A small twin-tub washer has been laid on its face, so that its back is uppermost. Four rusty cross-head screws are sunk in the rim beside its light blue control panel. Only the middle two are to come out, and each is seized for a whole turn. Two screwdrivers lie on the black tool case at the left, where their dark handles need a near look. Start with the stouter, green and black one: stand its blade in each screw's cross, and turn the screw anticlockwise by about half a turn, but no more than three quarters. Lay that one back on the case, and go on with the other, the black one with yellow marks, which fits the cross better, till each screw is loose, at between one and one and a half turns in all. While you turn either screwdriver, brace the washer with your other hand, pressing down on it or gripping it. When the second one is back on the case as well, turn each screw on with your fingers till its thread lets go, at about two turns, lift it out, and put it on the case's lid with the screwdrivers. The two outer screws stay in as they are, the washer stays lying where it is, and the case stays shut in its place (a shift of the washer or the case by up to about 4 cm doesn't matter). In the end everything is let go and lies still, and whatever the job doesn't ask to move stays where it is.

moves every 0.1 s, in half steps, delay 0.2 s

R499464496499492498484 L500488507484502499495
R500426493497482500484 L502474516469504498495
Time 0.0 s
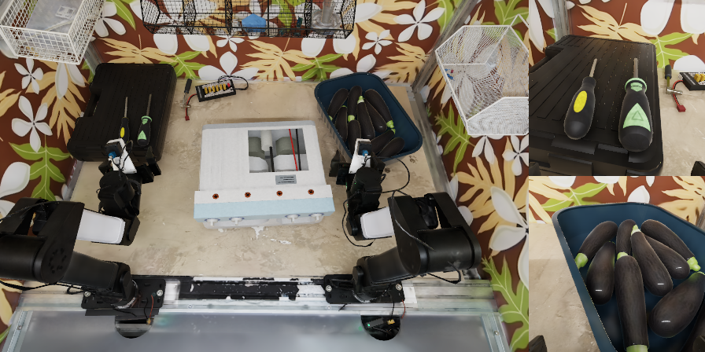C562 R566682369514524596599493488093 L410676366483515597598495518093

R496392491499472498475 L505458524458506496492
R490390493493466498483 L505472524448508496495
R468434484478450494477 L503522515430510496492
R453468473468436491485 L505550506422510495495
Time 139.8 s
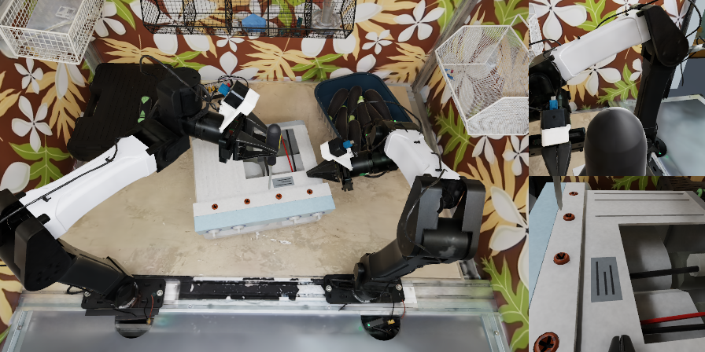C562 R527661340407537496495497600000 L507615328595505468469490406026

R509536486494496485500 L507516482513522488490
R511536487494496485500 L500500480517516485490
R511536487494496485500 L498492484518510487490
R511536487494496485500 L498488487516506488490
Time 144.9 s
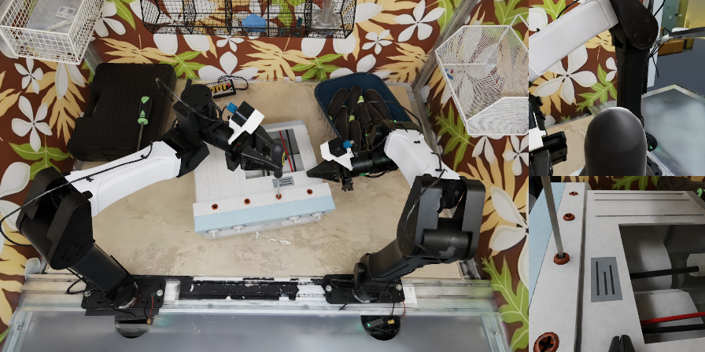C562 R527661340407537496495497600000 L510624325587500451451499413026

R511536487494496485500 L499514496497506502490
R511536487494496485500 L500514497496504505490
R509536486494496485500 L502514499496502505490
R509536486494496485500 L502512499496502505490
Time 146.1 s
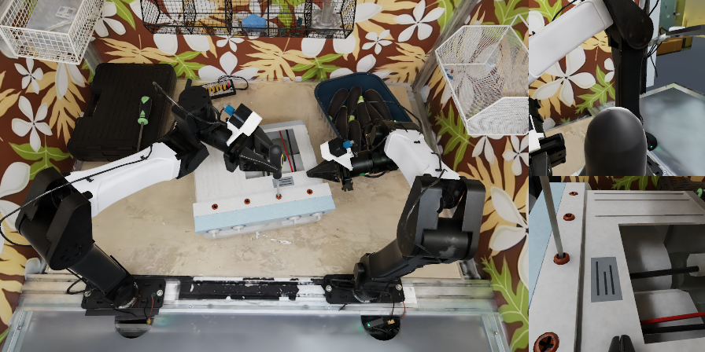C562 R527661340407537496495497600000 L509624324588499452452502413026

R511536487494496485500 L506514505495440506490
R509536486494496485500 L506512508493436508490
R509536486494496485500 L507512510493434508490
R511536487494496485500 L505512511492432506490
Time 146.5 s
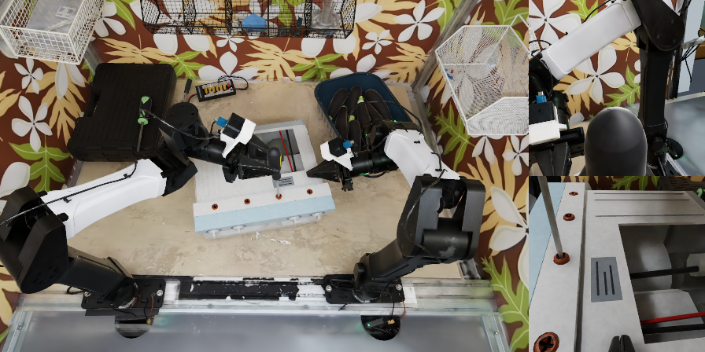C562 R527661340407537496495497600000 L508624324597498474474503403026

R509536486494496485500 L504514512492432506490
R509536486494496485500 L502514513492432506490
R511536487494496485500 L502514513492430506490
R511536487494496485500 L499514516492430506490
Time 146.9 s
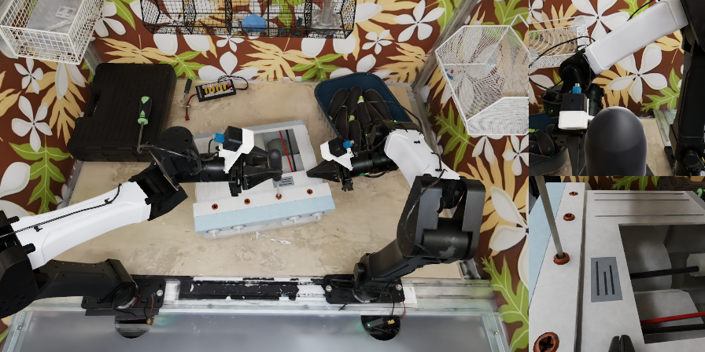C562 R527661340407537496495497600000 L509624324600498506506502400026

R509536486494496485500 L496514515493430508490
R509536486494496485500 L493514515495430506490
R511536487494496485500 L492514516495430506490
R509536486494496485500 L489514515494428505490
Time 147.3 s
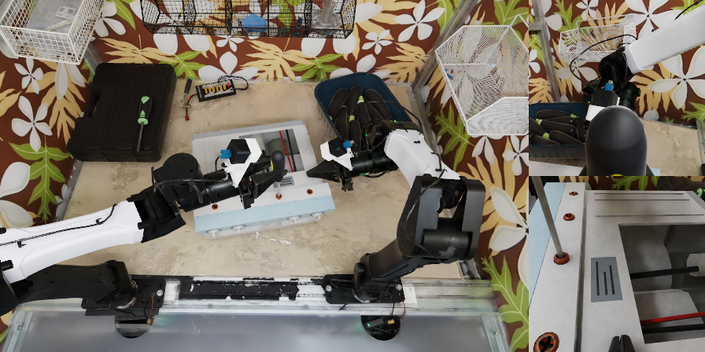C562 R527661340407537496495497600000 L510624324593499538538501407026

R509536486494496485500 L487514517494428505490
R511536487494496485500 L489512515494428505490
R511536487494496485500 L489512515496428505490
R509536486494496485500 L486512515496428505490
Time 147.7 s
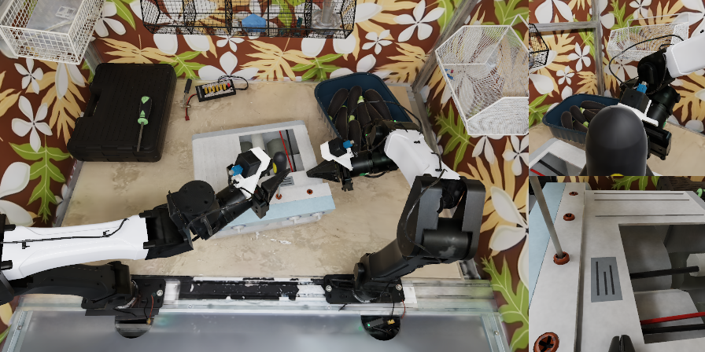C562 R527661340407537496495497600000 L510624324576499566566501424026

R509536486494496485500 L485510513497430502490
R509536486494496485500 L484510512497430502490
R511536487494496485500 L483510510497430502490
R511536487494496485500 L483510510497428502490
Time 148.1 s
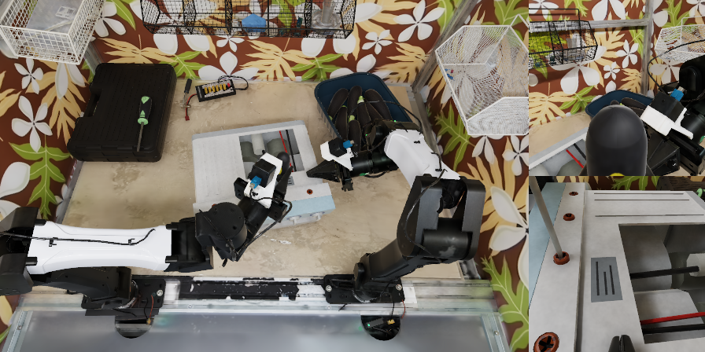C562 R527661340407537496495497600000 L510624325550499586586501450026

R509536486494496485500 L482508509498428501490
R509536486494496485500 L483508507498430501490
R511536487494496485500 L482508506498448501490
R511536487494496485500 L485506503498468501490
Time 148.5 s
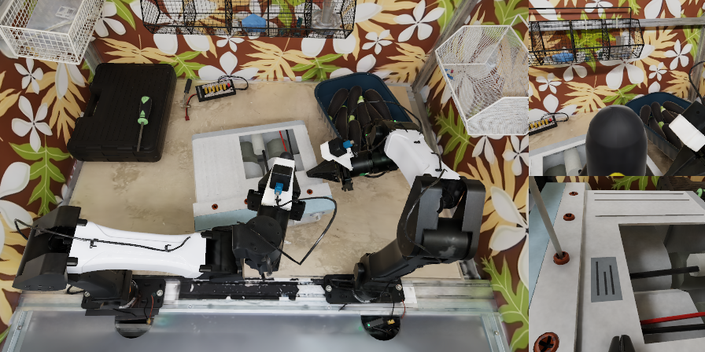C562 R527661340407537496495497600000 L511624325519500598598502481026

R509536486494496485500 L488502501498496501490
R509536486494496485500 L494496502498514501490
R511536487494496485500 L496478501500518503490
R511536487494496485500 L496462501500518503490
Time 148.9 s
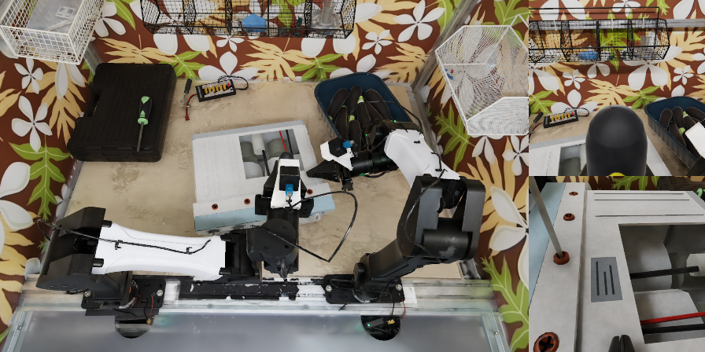C562 R527661340407537496495497600000 L510624325507499600600501493026

R511536487494496485500 L497444500500512503490
R509536486494496485500 L493428500
R509536486494496485500 L487418499500518497490
R511536487494496485500 L480412500501530492490
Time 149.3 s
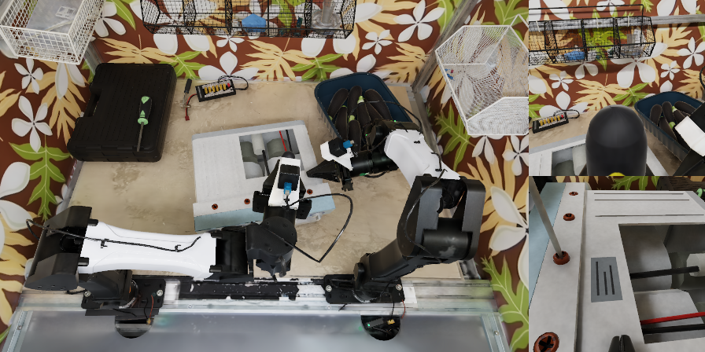C562 R527661340407537496495497600000 L512624325516501599599505484026

R511536487494496485500 L477414499499562488490
R511536487494496485500 L478422501499586486490
R509536486494496485500 L487438499498604487490
R509536486494496485500 L505446489499618488490
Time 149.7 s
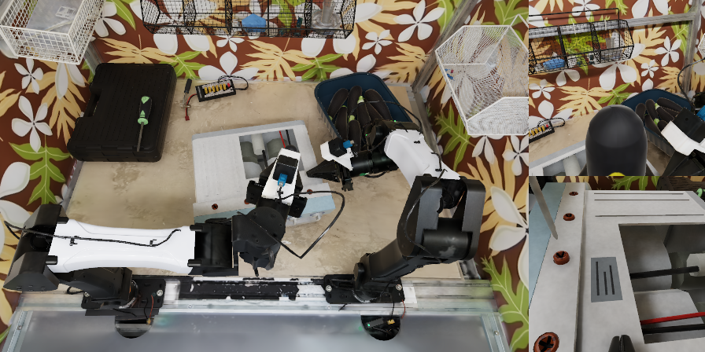C562 R527661340407537496495497600000 L511618326534503594594507466026

R511536487494496485500 L520452473500628490490
R509536486494496485500 L525454459500634490490
R509536486494496485500 L526450444502638489490
R511536487494496485500 L522444435504644485490
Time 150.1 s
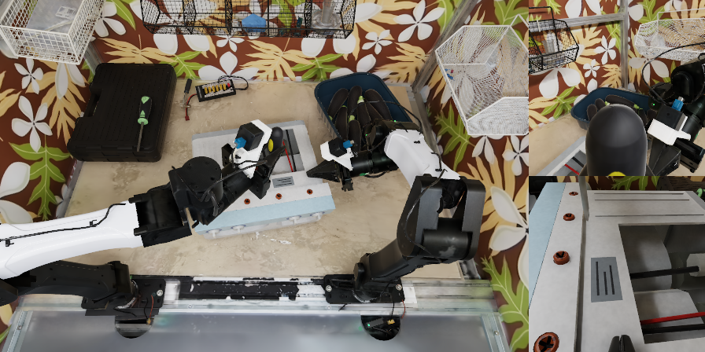C562 R527661340407537496495497600000 L507617333573508568568502427026

R511536487494496485500 L516436431507636482490
R511536487494496485500 L512428432509628478490
R509536486494496485500 L501422430515606477490
R509536486494496485500 L494420430522582472490
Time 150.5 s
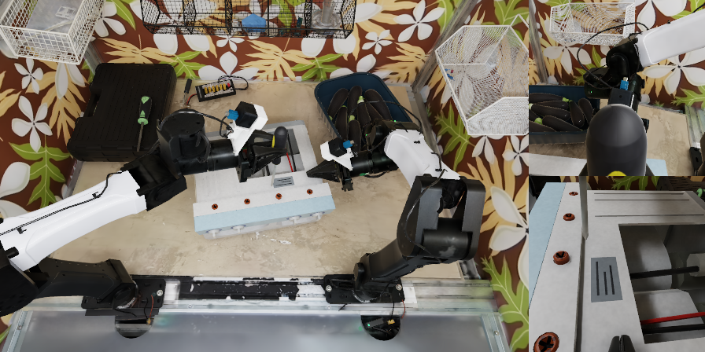C562 R527661340407537496495497600000 L510622334597513518519491402026

R511536487494496485500 L488422439524560472490
R509536486494496485500 L488430457527544473490
R509536486494496485500 L487442475527528475490
R511536487494496485500 L488452484525520477490
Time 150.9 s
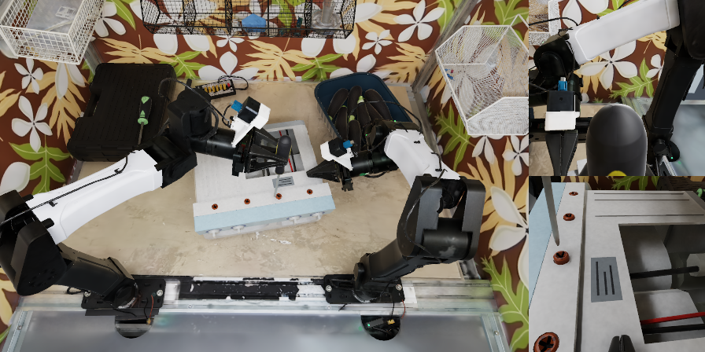C562 R527661340407537496495497600000 L512623327597508479481484403026

R511536487494496485500 L490460490526512478490
R509536486494496485500 L491474492523506481490
R509536486494496485500 L492474496523502483490
R511536487494496485500 L493468498521500485490
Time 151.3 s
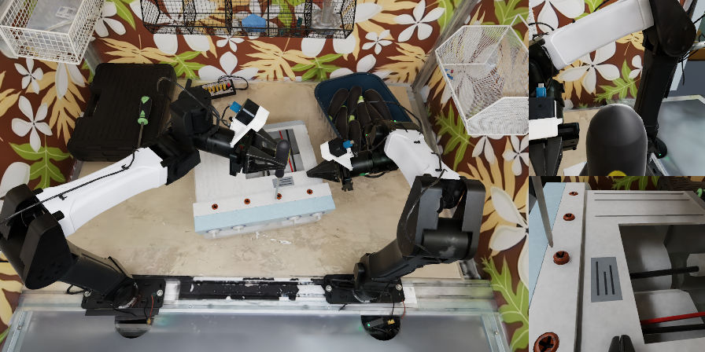C562 R527661340407537496495497600000 L511623325595505469470487405026

R511536487494496485500 L494462499519500486490
R509536486494496485500 L493462500519498486490
R511536487494496485500 L493462500519498486490
R509536486494496485500 L494462502519498486490
R511536487494496485500 L494464499518498487490
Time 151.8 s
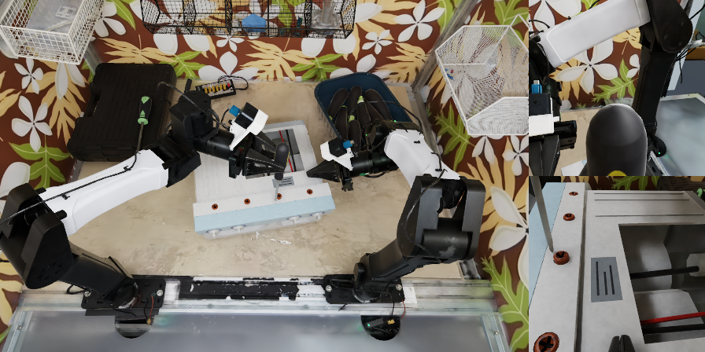C562 R527661340407537496495497600000 L511624325595504468469488406026

R511536487494496485500 L494468499515500489490
R509536486494496485500 L496472498511500492490
R511536487494496485500 L496476498510500493490
R511536487494496485500 L498478497506500495490
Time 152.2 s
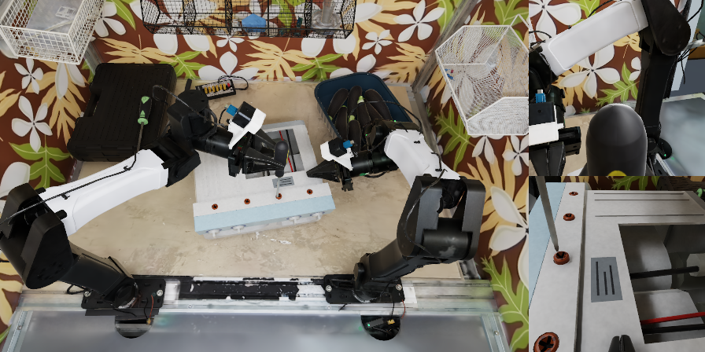C562 R527661340407537496495497600000 L511622325595502469469494405026

R509536486494496485500 L498482497
R511536487494496485500 L498486497
R511536487494496485500 L499494498
R509536486494496485500
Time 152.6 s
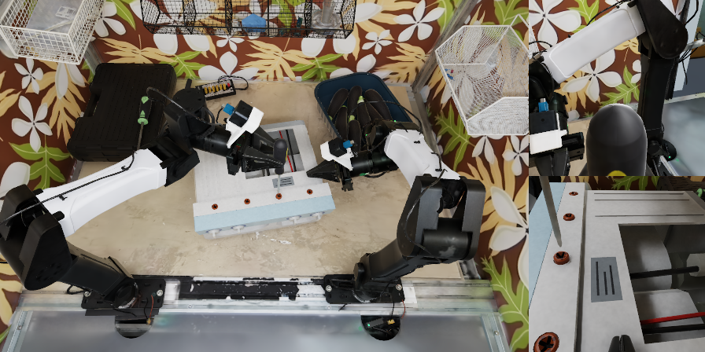C562 R527661340407537496495497600000 L510620325595501469469498405026

R509536486494496485500
R509536486494496485500
R511536487494496485500
R511536487494496485500
R509536486494496485500
R511536487494496485500 L502508499498508501490
R511536487494496485500 L503512498498516501490
R509536486494496485500 L502516499498516501490
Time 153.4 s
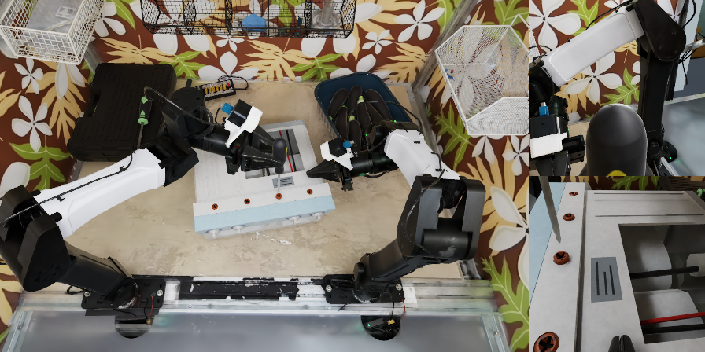C562 R527661340407537496495497600000 L510619325595501469469499405026

R509536486494496485500 L502524503497512502490
R509536486494496485500 L501528502495510504490
R509536486494496485500 L501526502497508502490
R511536487494496485500 L502530503497508502490
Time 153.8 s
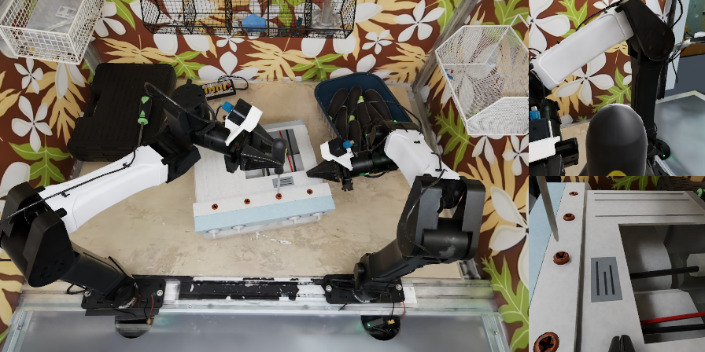C562 R527661340407537496495497600000 L510619324593500463463500407026

R511536487494496485500 L504534505495508504490
R509536486494496485500 L504540505495508504490
R509536486494496485500 L502542503494508505490
R511536487494496485500 L503542500494508505490
